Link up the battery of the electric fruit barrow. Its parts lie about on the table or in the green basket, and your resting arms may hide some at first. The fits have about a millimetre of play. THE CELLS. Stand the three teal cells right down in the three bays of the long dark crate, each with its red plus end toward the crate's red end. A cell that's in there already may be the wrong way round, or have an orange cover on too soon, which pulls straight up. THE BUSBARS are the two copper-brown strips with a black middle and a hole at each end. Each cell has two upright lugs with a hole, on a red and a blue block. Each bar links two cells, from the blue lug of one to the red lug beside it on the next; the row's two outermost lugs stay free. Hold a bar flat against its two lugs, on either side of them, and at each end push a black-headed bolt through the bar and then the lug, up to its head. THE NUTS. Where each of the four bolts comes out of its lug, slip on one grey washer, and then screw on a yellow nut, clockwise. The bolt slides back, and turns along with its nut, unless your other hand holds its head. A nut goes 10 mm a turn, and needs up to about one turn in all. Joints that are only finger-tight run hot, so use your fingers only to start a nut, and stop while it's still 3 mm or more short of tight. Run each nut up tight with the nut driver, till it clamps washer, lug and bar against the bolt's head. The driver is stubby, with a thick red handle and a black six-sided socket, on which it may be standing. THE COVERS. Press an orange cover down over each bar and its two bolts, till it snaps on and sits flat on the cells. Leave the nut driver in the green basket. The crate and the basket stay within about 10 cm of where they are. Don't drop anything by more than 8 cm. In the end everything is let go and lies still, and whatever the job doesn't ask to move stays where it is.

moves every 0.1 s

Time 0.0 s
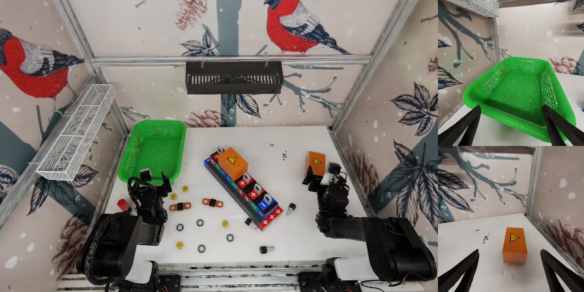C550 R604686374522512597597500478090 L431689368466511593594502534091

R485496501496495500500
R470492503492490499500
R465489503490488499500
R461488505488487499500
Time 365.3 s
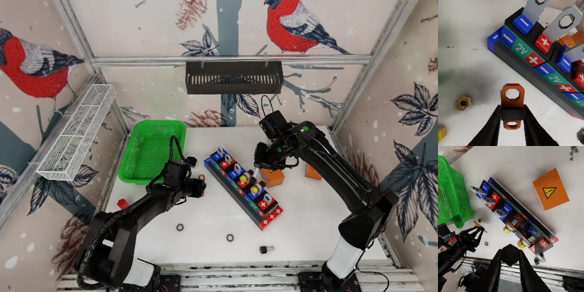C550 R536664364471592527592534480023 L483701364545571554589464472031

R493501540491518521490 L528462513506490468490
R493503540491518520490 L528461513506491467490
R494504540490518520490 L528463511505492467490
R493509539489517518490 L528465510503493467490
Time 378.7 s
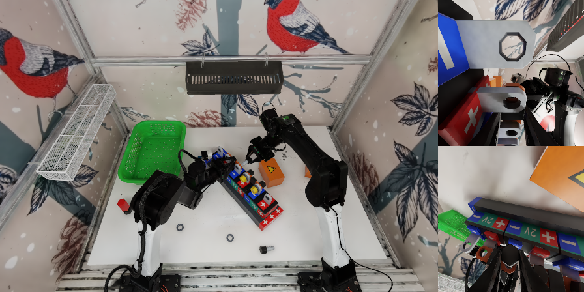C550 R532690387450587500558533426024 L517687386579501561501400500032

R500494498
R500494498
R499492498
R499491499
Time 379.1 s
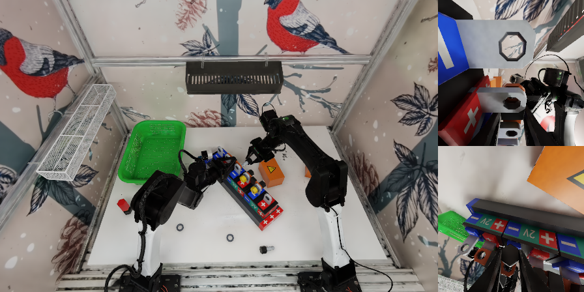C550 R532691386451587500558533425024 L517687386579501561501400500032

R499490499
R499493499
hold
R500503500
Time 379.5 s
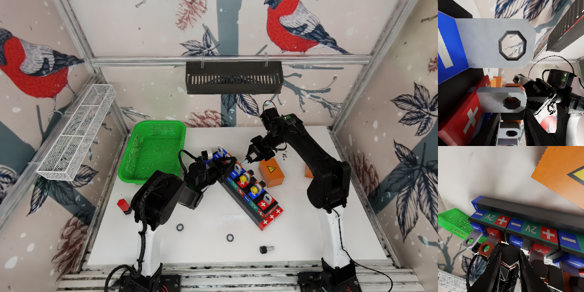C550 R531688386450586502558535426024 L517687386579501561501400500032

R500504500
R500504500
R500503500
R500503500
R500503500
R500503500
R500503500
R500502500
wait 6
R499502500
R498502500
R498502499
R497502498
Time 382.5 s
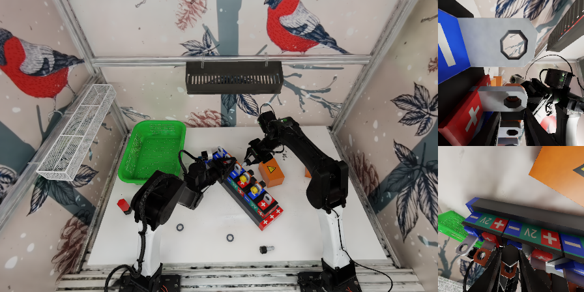C550 R530692386451587501557533425024 L517688385579501561501400500032

R492489492500500502490
R490485490499503502490
R490484490499503503490
R488485489501498503490
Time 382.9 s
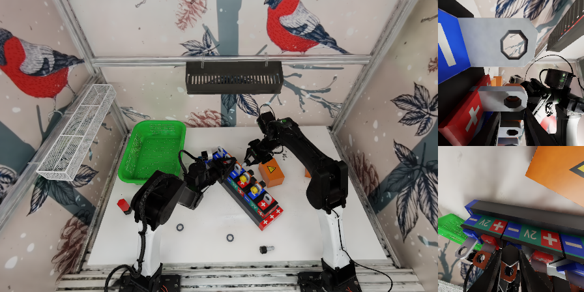C550 R530692386453588502556531423024 L517688385579501561501400500032

R485486488504493503490
R485486487504491504490
R483486485502494504490
R481485483500496505490
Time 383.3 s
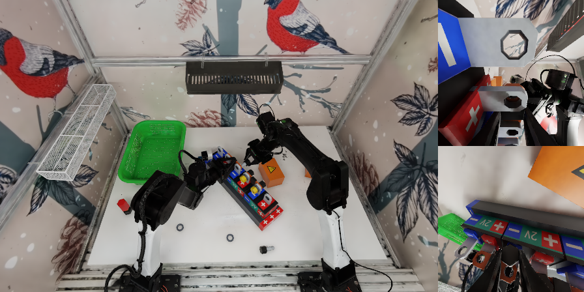C550 R530692386454589504557533425024 L517688385579501561501400501032

R481485482499497505490
R479485481498497505490
R476485479498497505490
R475486479498496506490
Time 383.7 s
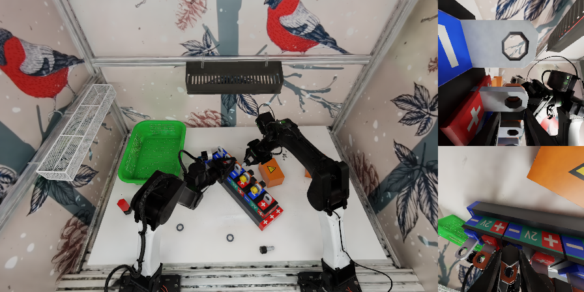C550 R530692386455589506556533424024 L517688386579501561501400501032

R476485479498495506490
R477485479497495507490 L501498499
R477485479497494507490 L501498499
R477485478497494508490 L501498499
R477485479497494508490 L501498499
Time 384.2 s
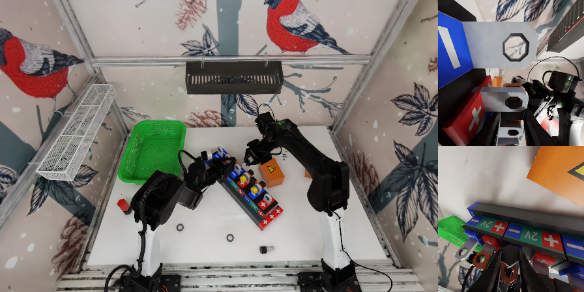C550 R530692386456590507556533424024 L516688386579502562501400501032

R477485479497494508490 L501498499
R477485479497494507490 L501498499
R476485478497494507490 L501498499
R484490485497494507490 L501498499
R493494491498494506490 L501498499
R497497495498494506490 L501498499
R502500499498494506490 L501498499
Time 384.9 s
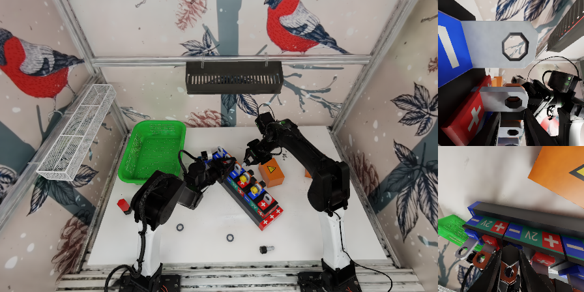C550 R530692386455589506557534425024 L517688385579501561501400500032

R505500501498495505490
R508500503498496504490
R508498504498496503490
R510495507498497503490
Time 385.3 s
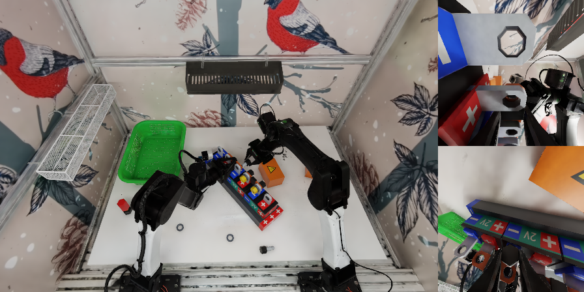C550 R531692386453588504558534426024 L517687385579501561501400500032

R508490506499498502490 L498501501
R506487502
R501490497
R498494495
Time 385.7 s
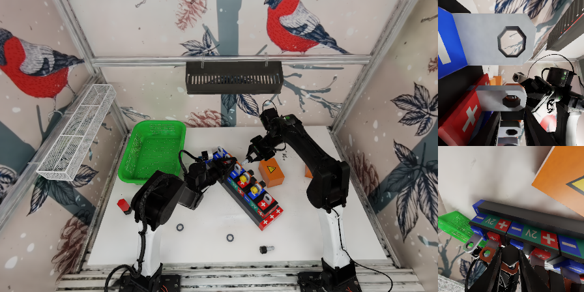C550 R532689388452588504558535427024 L517687385579501561501400500032

R496498494
R497499496
R498499497
R498499497
R498499497
R498499497
R499499497
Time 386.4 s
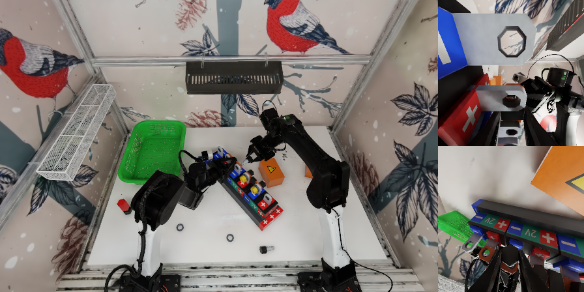C550 R532689387452588504558535427024 L517687385579501561501400500032

R499499497
R499499498
hold
hold
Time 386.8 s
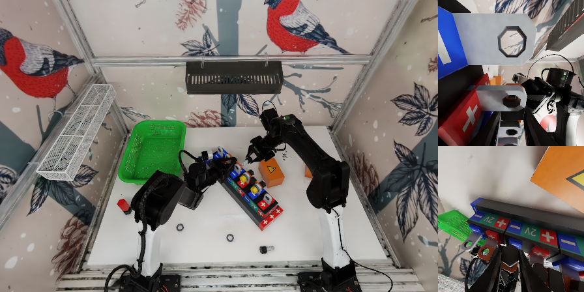C550 R532689387451587502558534426024 L517687385579501561501400500032

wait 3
R500499500 L499501501
R500498500 L498501501
L498501501
hold
R499498500
R498498499
R497498499
R496498498
R497498498500501500490
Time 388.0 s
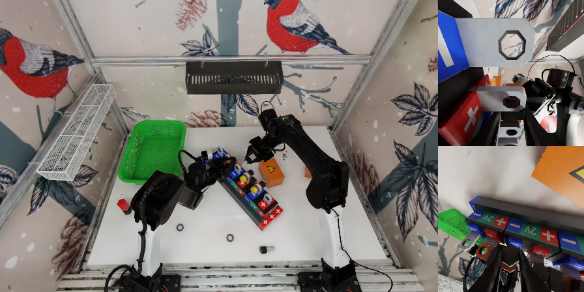C550 R531689386451587501559534427024 L517687385579501561501400500032

R497498498499503500490
R497498498501501500490
R497498498502498500490
R497498498502499500490
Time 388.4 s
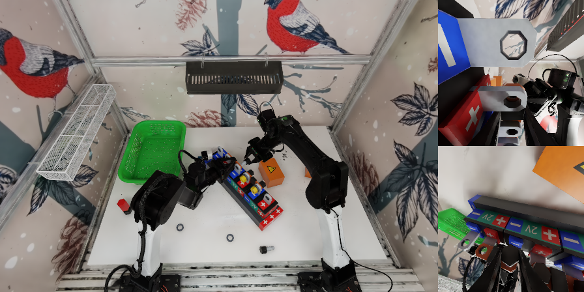C550 R530689385451587501559534427024 L517688385579501561501400500032

R497497497501501500490
R497497497
R497497497
R497495497 L501498500
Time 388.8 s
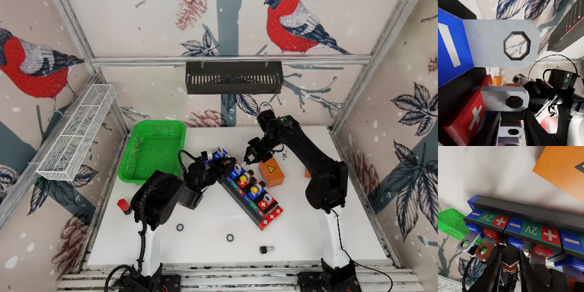C550 R530689385452587501559534426024 L517688385579502561501400501032

R497495497 L501498500
R497495497 L501498500
R497496497 L501498500
R498496497 L500498500
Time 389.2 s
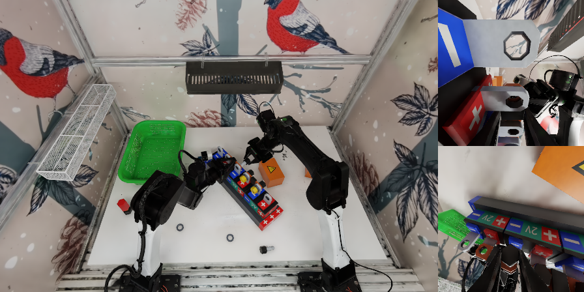C550 R530689385453588503559534426024 L517688385579502561501400501032

R497496497 L500498500
R497497498 L500498500
R498498498
R498498498
